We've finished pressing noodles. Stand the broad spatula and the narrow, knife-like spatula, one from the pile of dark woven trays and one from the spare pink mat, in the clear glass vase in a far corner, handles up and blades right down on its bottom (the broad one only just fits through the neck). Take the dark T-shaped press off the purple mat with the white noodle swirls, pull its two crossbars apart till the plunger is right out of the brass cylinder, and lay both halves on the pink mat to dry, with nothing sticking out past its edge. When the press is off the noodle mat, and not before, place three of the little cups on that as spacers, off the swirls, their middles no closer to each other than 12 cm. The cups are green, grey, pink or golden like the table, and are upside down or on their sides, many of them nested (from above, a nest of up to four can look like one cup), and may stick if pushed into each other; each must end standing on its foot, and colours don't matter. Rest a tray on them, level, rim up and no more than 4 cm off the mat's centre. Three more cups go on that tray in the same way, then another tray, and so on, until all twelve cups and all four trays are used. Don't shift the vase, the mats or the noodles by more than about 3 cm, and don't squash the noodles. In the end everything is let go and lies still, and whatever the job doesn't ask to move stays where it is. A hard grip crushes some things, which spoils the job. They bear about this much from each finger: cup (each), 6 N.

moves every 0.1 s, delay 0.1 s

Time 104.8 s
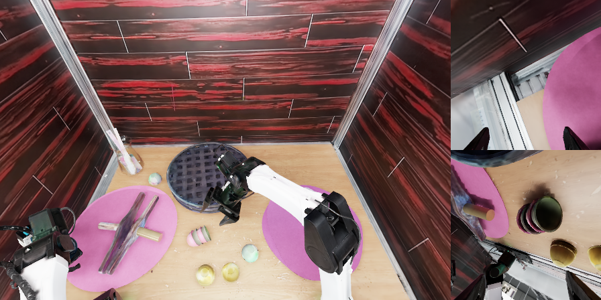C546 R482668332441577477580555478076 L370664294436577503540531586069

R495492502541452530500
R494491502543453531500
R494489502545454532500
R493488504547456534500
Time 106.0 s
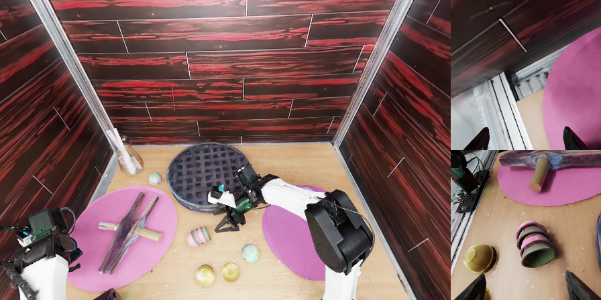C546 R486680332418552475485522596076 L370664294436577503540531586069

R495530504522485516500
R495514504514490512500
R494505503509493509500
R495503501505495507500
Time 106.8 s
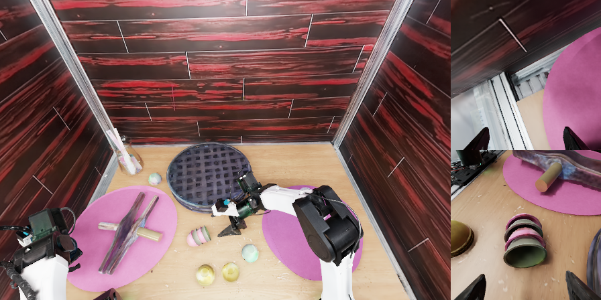C546 R485686333415547475471500596076 L370664294436577503540531586069

R499503499
R499502498
hold
hold
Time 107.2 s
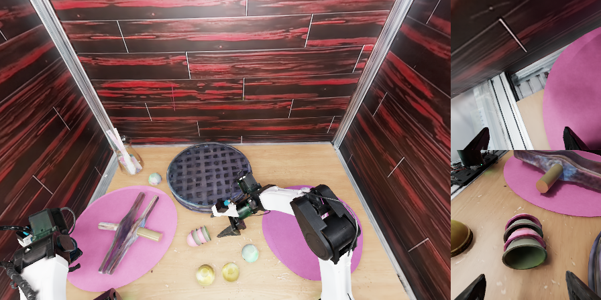C546 R485687333415546474471499596076 L370664294436577503540531586069

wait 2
R498503500499499501500
R495506500499499502500
R490513499498499503500
R485517499499499504500
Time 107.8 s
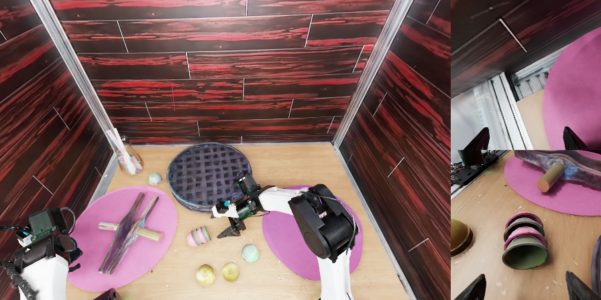C546 R484689333414544473470500595076 L370664294436577503540531586069

R481517495499499503500
R478514492
R482506494500499502500
R486502497
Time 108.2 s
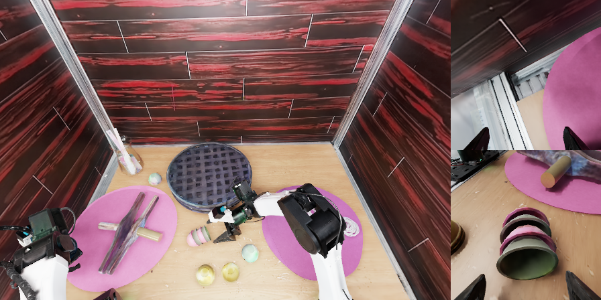C546 R479695330414542471468501595076 L370664294436577503540531586069

R492500501
R495499501
R496500500
R497500500
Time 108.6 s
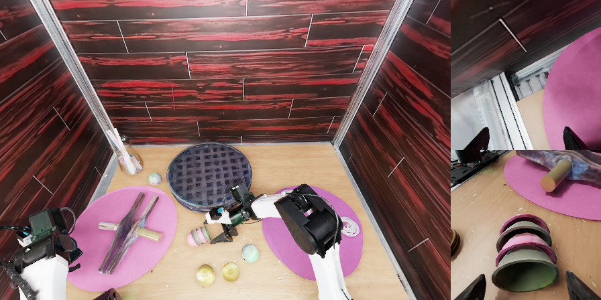C546 R477695331413541471468500595076 L370664294436577503540531586069

R498501499
R498501499
R498501499500500499481
R499501500500500499481
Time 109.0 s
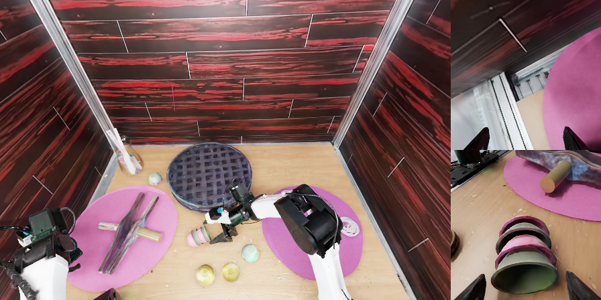C546 R477695330414541471468500595068 L370664294436577503540531586069

R499501501500500500489
hold
hold
hold
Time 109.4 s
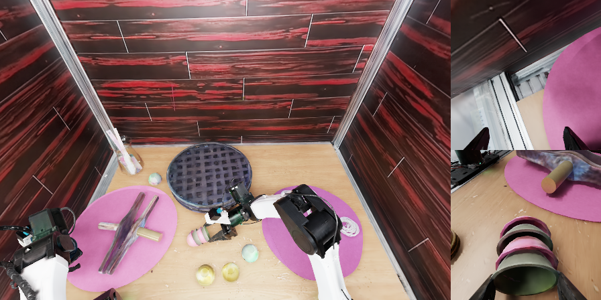C546 R477695330414541471468500595058 L370664294436577503540531586069

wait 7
R503500501
R505499501
R510497502
R515495502
R518487503499500498500
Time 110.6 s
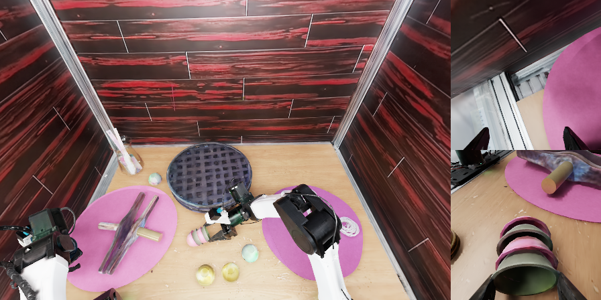C546 R477695330413540470468500595058 L370664294436577503540531586069

R519479504
R514466503
R508453501
R503451502504499503500
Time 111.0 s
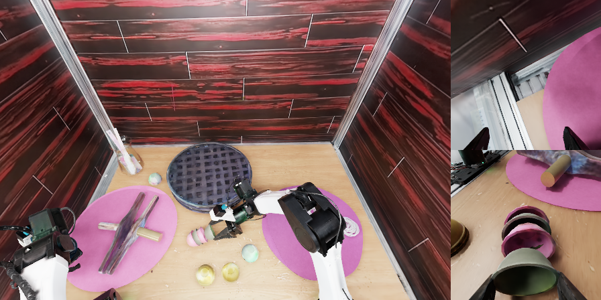C546 R482692331415542469469506595058 L370664294436577503540531586069

R501456502505499503500
R502471500504500503500
R503480500503500502500
R503484500503500502500
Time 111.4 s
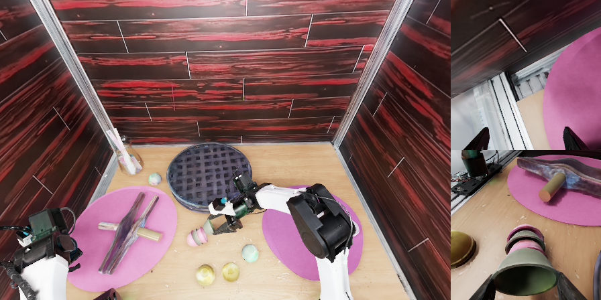C546 R481685332415542470468504595058 L370664294436577503540531586069

R502484500503500502500
R502483501504500503500
R502483501504500503500
R502485501504500503500
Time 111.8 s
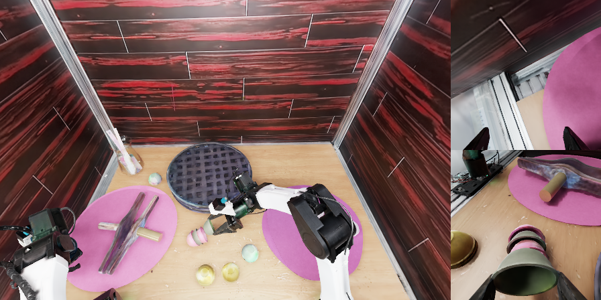C546 R482683332414542470468503595058 L370664294436577503540531586069

R501491500502500502500
R501498499
R501502498
R501503498
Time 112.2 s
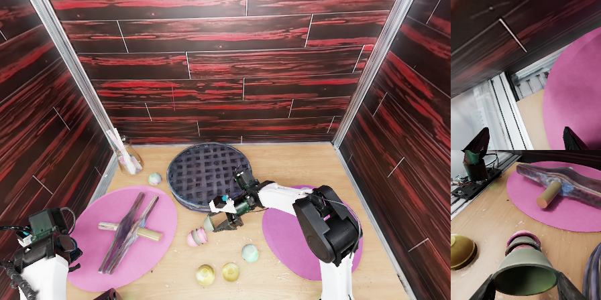C546 R482680332414542471469500595058 L370664294436577503540531586069

R501503498
R500502498
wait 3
R511505504503503492500
R522510507506506484500
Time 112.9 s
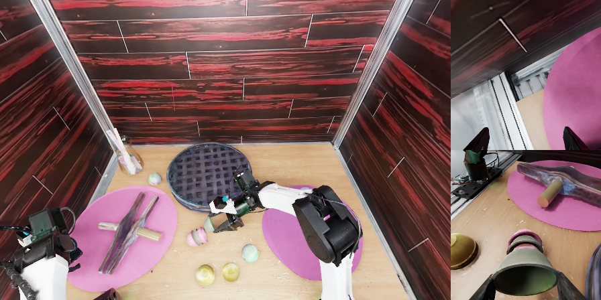C546 R482681332414542471469501595058 L370664294436577503540531586069

R548512514511511469500
R568510520515515458500
R586506523518514449500
R596505525518512442500
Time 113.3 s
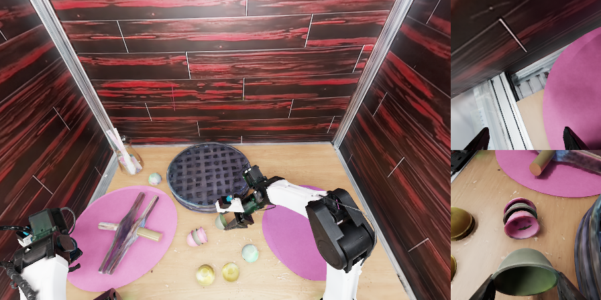C546 R498682337428569488482498598058 L370664294436577503540531586069

R601503526516507438500
R606501526514503435500
R604498525511499436500
R601496526509497437500
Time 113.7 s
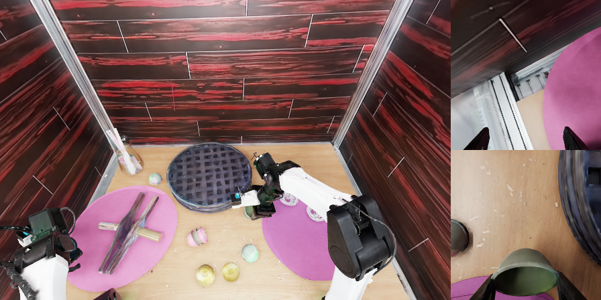C546 R525681346475597505486491599058 L370664294436577503540531586069

R584505520504496447500
R569513514501496456500
R548520507499497469500
R531523506500497479500
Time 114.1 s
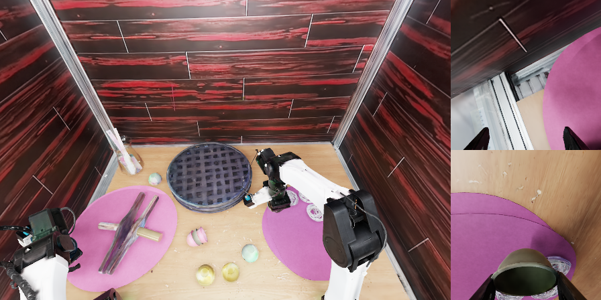C546 R544683351516598508481495598058 L370664294436577503540531586069

R520524503499498487500
R513524503499499490500
R510520504500499493500
R508517503500499494500
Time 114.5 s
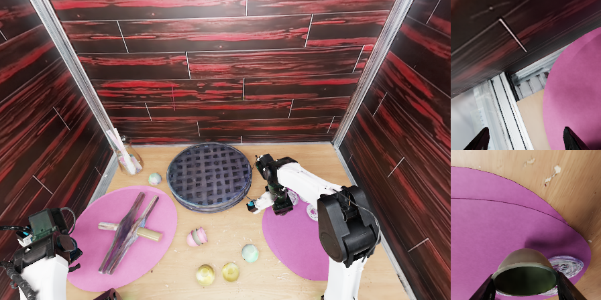C546 R547689351522597507480498598058 L370664294436577503540531586069

R508513502500499494500
R507510503500499494500
R507508502500499494500
R507507501499499494500
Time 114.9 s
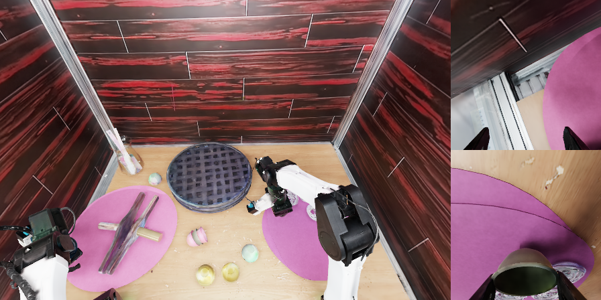C546 R547691351522597508480497598058 L370664294436577503540531586069

R508506500499499494500
R507506500498499494500
R507506500498499494500
R506505500499499495500
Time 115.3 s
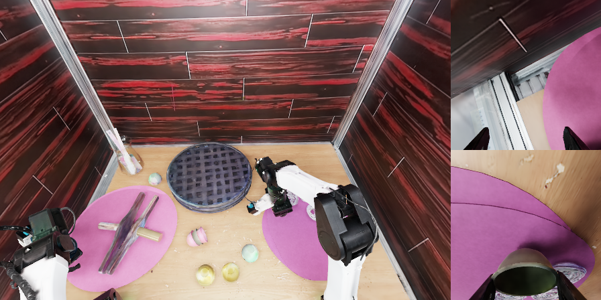C546 R548692351524597507480498598058 L370664294436577503540531586069

R504501500500499497500
R502498500
R501499499500500500525
R500499499500500500525
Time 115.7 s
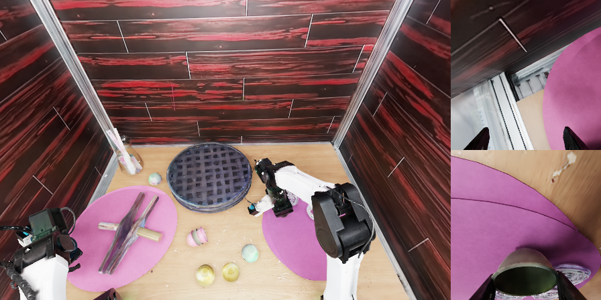C546 R549693351527596507479499598069 L370664294436577503540531586069

R500499499500500500514
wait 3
R500495498499500500500
R500490496
R499480495498500501500
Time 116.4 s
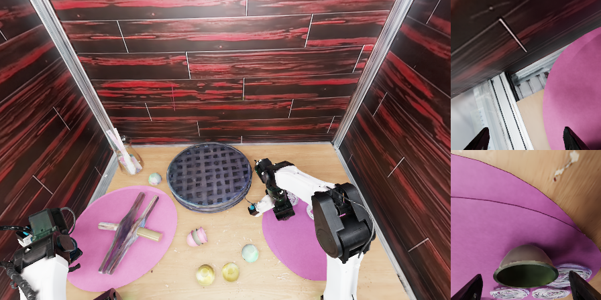C546 R549693350528596506479500598082 L370664294436577503540531586069

R498469497
R485458498500502509494
R473452497501503516494
R450451488499504530500
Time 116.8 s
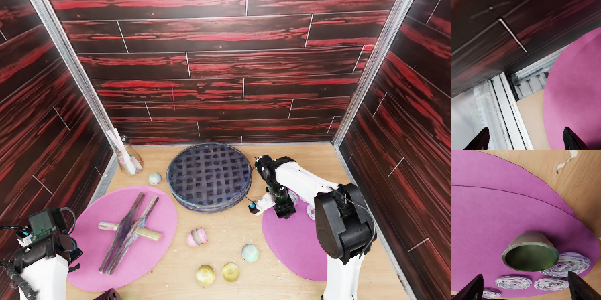C546 R548685351525597505479501598077 L370664294436577503540531586069

R431453480496505541500
R411461473493504551500
R399467472492503558500
R393473472489500562500
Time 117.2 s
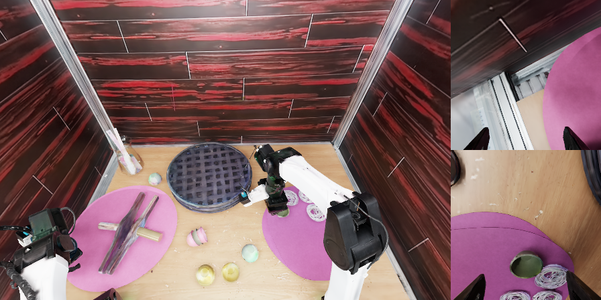C546 R528675345486599502483496598077 L370664294436577503540531586069

R392477472488496563500
R397487476487492560500
R402494479487489557500
R416510483488488549500
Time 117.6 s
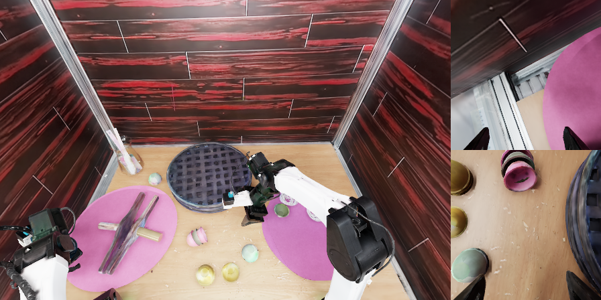C546 R501676336440579489480499598077 L370664294436577503540531586069

R428527486487488541500
R448528490490490530500
R461518494494493523500
R474498500498496518500
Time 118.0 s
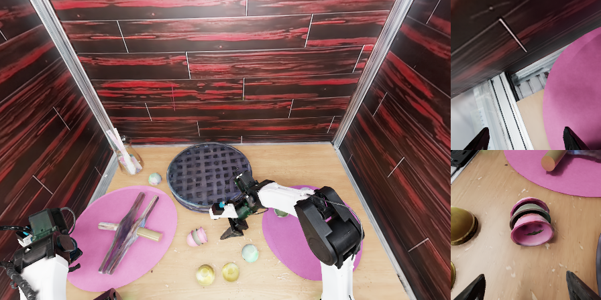C546 R486690331423559474471505596077 L370664294436577503540531586069

R481488502500497514500
R487488501499498511500
R490491499498498508500
R491493498498498507500
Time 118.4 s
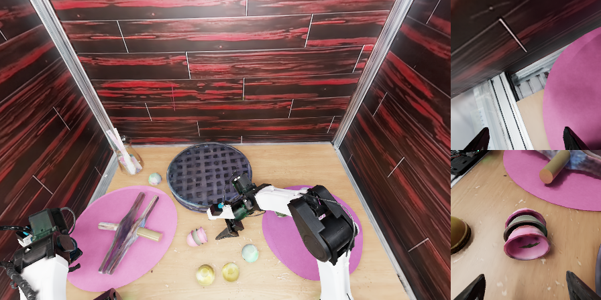C546 R483689332419553475470500595077 L370664294436577503540531586069

R493494498497498506500
R494496498497499505500
R496497498498499503500
R497497499
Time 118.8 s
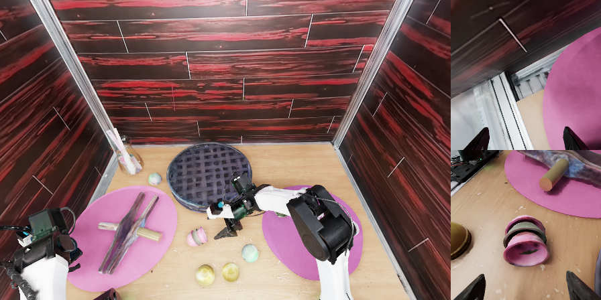C546 R481688332417549473469501595077 L370664294436577503540531586069

R499499500
R500500501
hold
hold
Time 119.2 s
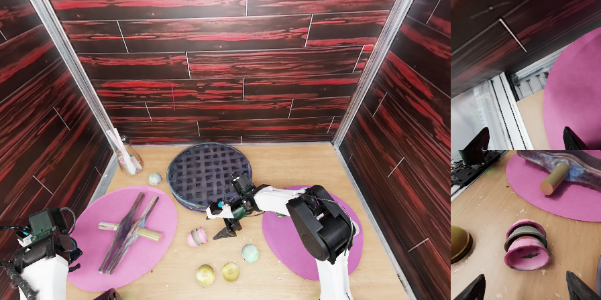C546 R481688331417548472468501595077 L370664294436577503540531586069

R498504502
R495508503501501499500
R489515502
R484520500
R482521497
R482519496502502499500
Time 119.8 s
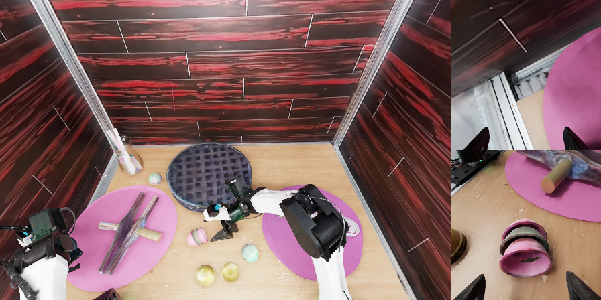C546 R476692330417547470467502594077 L370664294436577503540531586069

R487514498502502498500
R491511500503502498500
R496508503503503498500
R499507504503503498500
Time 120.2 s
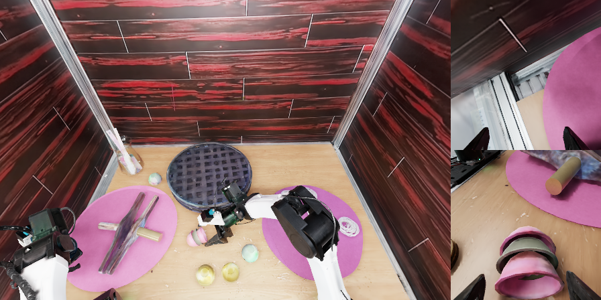C546 R472695328417547470466501594077 L370664294436577503540531586069

R501507504502503497500
R502507503502502497500
R502507502502502497500
R502507502502502497500
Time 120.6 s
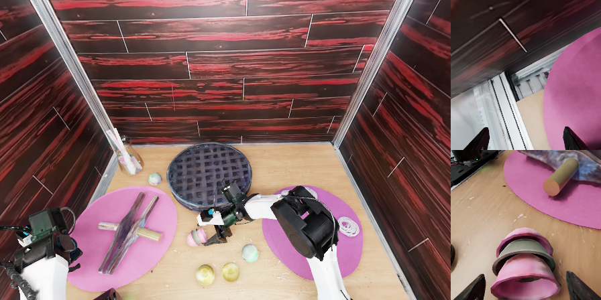C546 R472695329417547471467501594077 L370664294436577503540531586069

R502506502501502497480
R501504501501501498480
R501502501500501499490
hold
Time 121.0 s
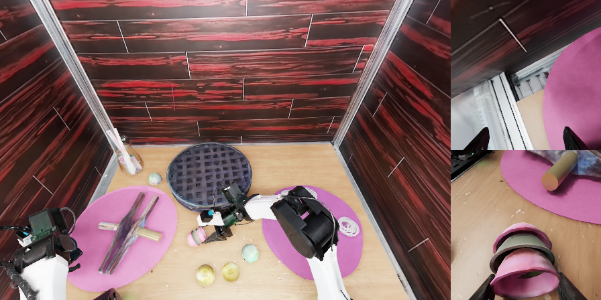C546 R473696329417549472469500595058 L370664294436577503540531586069

hold
hold
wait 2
R501501499500500499506
R501501499500500499506
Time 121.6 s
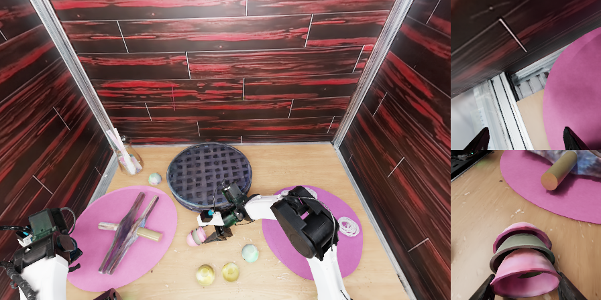C546 R473696330417549473469500595060 L370664294436577503540531586069

R500500499500500500496
R499498499500499501493
R499498499
R499497499
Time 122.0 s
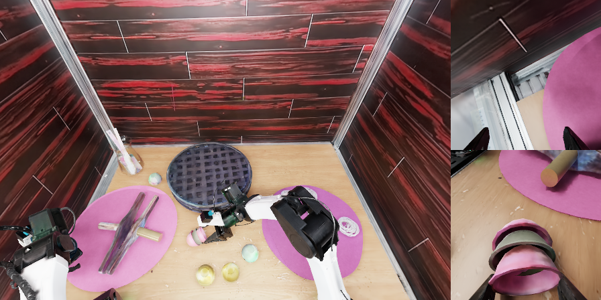C546 R473697330418550473470500595058 L370664294436577503540531586069

R499498499
R499498499
R499498499
R499498499
R499498499
R499498499
R499498499
R499498500
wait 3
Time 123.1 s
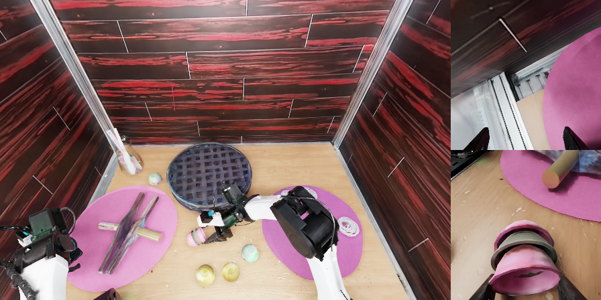C546 R473697329417549473469501595058 L370664294436577503540531586069

hold
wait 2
R502499501
R504498501
R510496502
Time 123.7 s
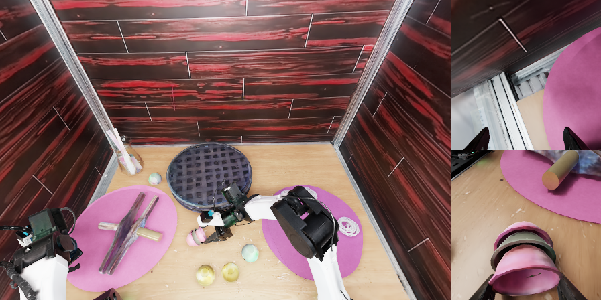C546 R473697329417549472468500595058 L370664294436577503540531586069

R515494503499499499500
R517486504
R517477506499501499500
R512464505
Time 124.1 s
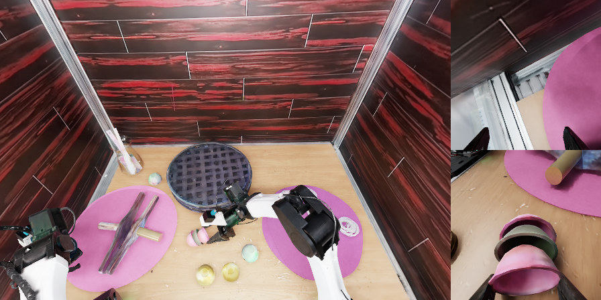C546 R477697329419550470468503595058 L370664294436577503540531586069

R507451504
R502451504503500503500
R502459503503501503500
R504476501
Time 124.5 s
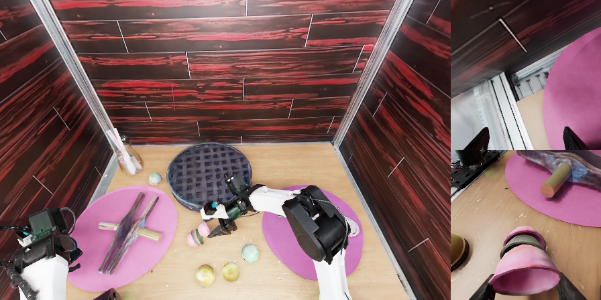C546 R477686331418550471467502595058 L370664294436577503540531586069

R505486500
R504489502
R504488502
R503488503
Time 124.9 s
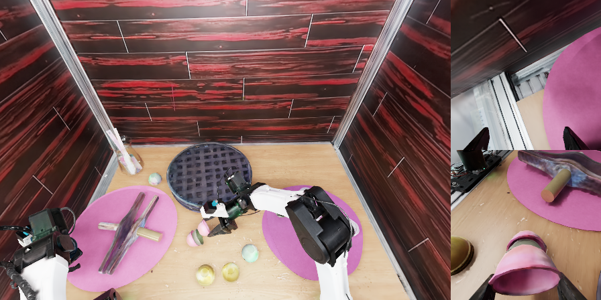C546 R477685330418550470467502594058 L370664294436577503540531586069

R503488503
R502489503
R502492502
R501497500
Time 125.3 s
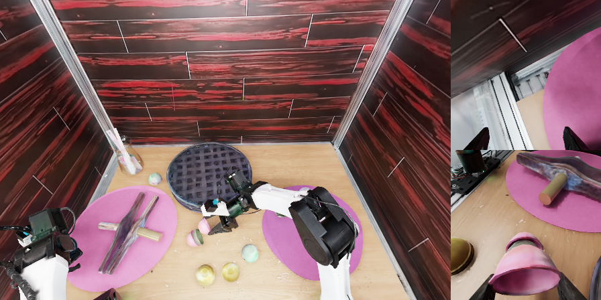C546 R478681331417549472468500595058 L370664294436577503540531586069

hold
R501502499
R501502499
R500502499
R500502499
R500502499
R501502499
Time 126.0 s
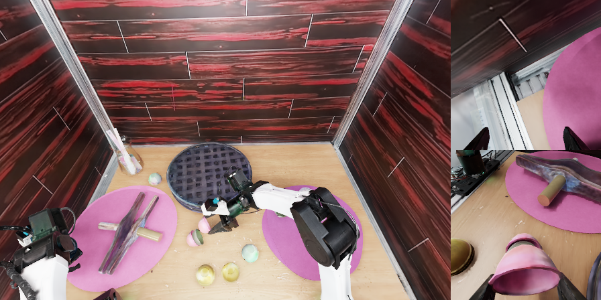C546 R478681331417549472469500595058 L370664294436577503540531586069

R500502499
R500502499
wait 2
R510502500501502495500
R519503499502505490500
R543500495504511481500
R562497492505515474500
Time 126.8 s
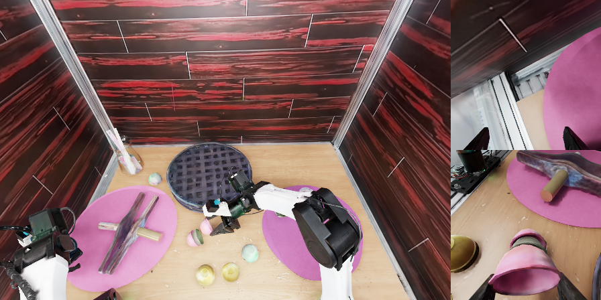C546 R482681329420554475472503596058 L370664294436577503540531586069

R579494489505518468500
R588495487504519464500
R594500484502519461500
R597503480500519459500
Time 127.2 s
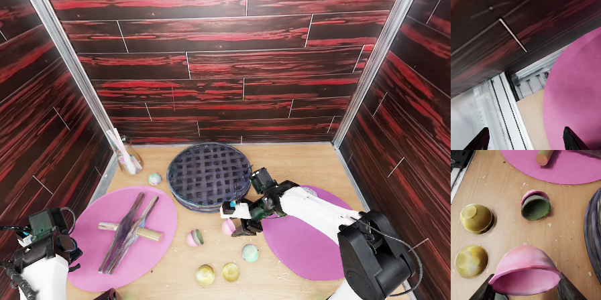C546 R506674325434575494493502600058 L370664294436577503540531586069

R599506479498518458500
R599508478497517458500
R601513478495517457500
R601516476494517457500
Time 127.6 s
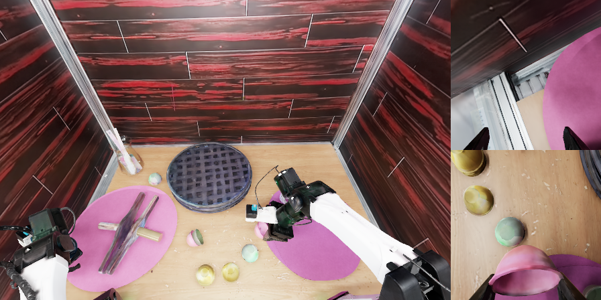C546 R533673320463593505515501599058 L370664294436577503540531586069

R601518476492517457500
R601516476491517458500
R597515477490517461500
R592513477489516463500
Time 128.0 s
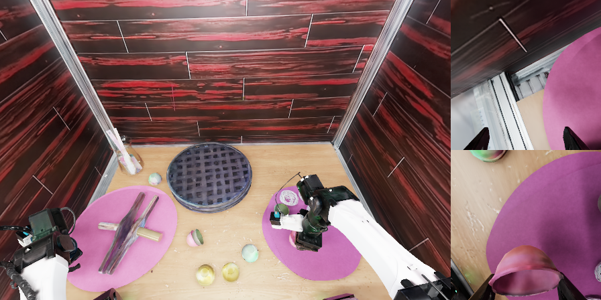C546 R560678314498600501538499592058 L370664294436577503540531586069

R574516481489513470500
R558518485490509477500
R538523491492504484500
R524526495494501489500
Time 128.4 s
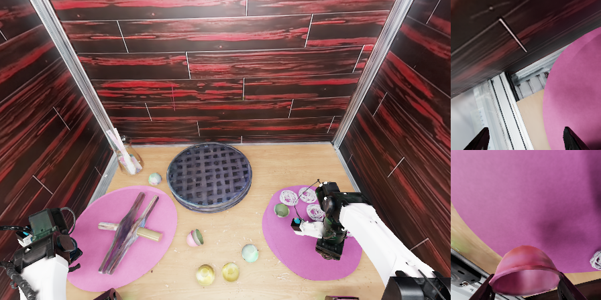C546 R578684308518598490553499585058 L370664294436577503540531586069

R514523499496498492500
R511520500497497494500
R509515501498497495500
R509512500498498495500
